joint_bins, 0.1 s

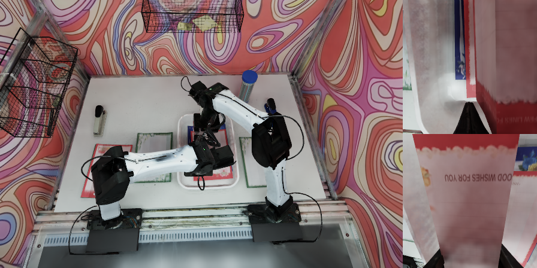R joints 36 119 102 -70 -10 33, 319 -39 109, -5 18 -98, 4 -98 -18, 50. L joints -71 108 84 -66 -19 -70, 166 -7 101, 30 11 -95, 1 -99 -11, 0. Camera -128 -10 900, 49 -3 -87, -3 -100 1

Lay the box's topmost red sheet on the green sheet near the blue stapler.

127 127 131 124 128 128 125 128 128 129 128 128 128 0
